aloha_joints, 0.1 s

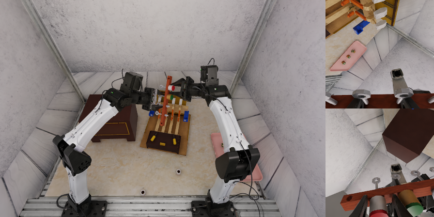R joints 8 98 113 -45 -50 117, 423 -114 405, 44 83 -34, -80 18 -58, 37. L joints -36 112 125 -46 25 -108, 394 -64 356, 37 -78 -51, 67 -15 72, 49. Camera -129 -73 881, 67 1 -74, 0 -100 -1
[-0.624, 1.957, 2.182, -0.809, 0.431, -1.877, 0.53, 0.146, 1.717, 1.965, -0.782, -0.867, 2.041, 0.40]

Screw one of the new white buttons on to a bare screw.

[-0.626, 1.956, 2.170, -0.803, 0.434, -1.903, 0.48, 0.119, 1.710, 1.993, -0.830, -0.902, 2.023, 0.39]
